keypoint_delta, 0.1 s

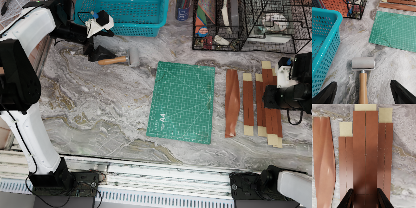R 346 645 261, 5 94 35, 99 -1 -12, 33. L -178 606 455, 78 62 10, 13 -1 -99, 86. Camera 721, -3 93 36, 100 4 0

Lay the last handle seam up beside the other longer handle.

R560501501532494508467494518 L500500500501500496499500504
